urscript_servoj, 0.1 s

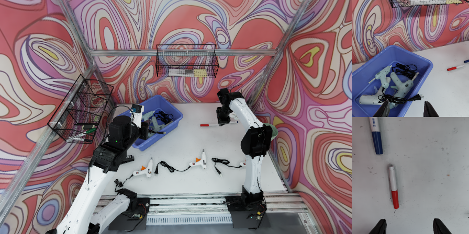R joints 10 125 122 -79 2 101, 445 -230 145, 15 -2 -99, -99 2 -15, 51. L joints -21 53 70 -39 -4 0, 284 203 365, 88 -28 -38, -31 -95 -2, 40. Camera -120 65 886, 63 -1 -77, -2 -100 0
servoj([0.1751, 2.1734, 2.1285, -1.3848, 0.0286, 1.7545]) # right
rq_move(115) # right
servoj([-0.3742, 0.9241, 1.2292, -0.6858, -0.0623, 0.0038]) # left
rq_move(146) # left

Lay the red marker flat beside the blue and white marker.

servoj([0.1777, 2.1456, 2.1197, -1.3533, 0.0234, 1.7491]) # right
rq_move(114) # right
